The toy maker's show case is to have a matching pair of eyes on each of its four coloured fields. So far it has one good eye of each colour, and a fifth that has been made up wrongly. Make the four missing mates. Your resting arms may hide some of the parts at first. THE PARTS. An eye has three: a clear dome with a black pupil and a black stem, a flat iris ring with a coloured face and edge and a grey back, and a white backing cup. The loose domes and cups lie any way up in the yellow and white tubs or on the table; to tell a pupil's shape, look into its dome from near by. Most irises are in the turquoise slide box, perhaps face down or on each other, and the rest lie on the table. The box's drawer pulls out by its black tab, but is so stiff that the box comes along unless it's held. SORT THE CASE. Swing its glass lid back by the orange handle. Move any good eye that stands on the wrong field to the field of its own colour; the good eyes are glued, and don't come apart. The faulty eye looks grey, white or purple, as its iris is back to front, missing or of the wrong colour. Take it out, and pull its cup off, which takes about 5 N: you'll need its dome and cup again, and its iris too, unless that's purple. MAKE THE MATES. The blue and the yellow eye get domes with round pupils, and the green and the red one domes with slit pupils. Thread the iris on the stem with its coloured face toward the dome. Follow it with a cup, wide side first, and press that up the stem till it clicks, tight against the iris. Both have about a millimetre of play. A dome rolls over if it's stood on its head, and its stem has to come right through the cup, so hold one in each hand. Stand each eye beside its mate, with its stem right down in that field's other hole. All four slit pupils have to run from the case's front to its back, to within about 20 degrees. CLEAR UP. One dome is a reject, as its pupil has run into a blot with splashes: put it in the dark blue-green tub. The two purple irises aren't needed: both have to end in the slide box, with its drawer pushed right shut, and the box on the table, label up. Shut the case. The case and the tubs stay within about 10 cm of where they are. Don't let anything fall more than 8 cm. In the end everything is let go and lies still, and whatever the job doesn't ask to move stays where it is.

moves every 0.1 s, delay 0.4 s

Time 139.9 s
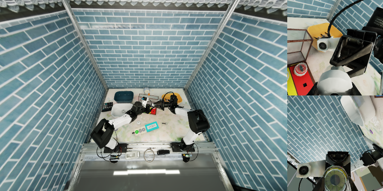C551 R524676360400506499506583445030 L520675357582528551557449436041

hold
L492498496
L485496491
L479495487
L476497485
R501498501506499495490 L478507486497502510500
R502496502511497490490 L482517485495504518500
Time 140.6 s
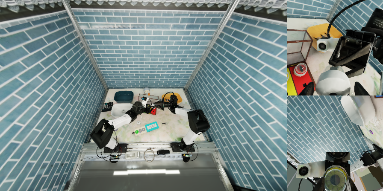C551 R523676360400506499506583445030 L520674356582527551557449435055

R502493504516496485490 L484525482493506524500
R502491503520495483490 L484527481493507527500
R503500497518495481490 L482530477493508528500
R503510492516494479490 L481534474493508528500
R502516492515494479490 L480538471493507529500
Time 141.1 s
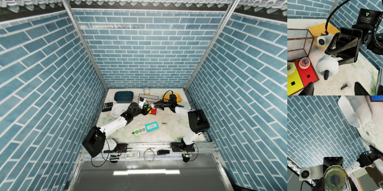C551 R523676362401511498511585449030 L513671350581531550559453434055

R501517495515494479490 L479539470494507529500
R500519498515494479490 L479538468494507529492
R500521500515494479490 L478537469495507529492
R499520501515495479490 L478536469495507529484
R499519502516495479490 L477536469496507529488
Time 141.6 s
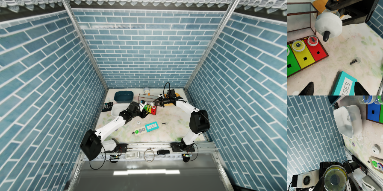C551 R523673364405532500531592474030 L507679342572556540565466432055

R499519504516495479490 L477537470496506529493
R499518506517495480490 L476538471496506529500
R499519507517495480490 L476540473495506529500
R499520507517495480490 L475543474494505530500
R498519508518495480490 L475543475494505531500
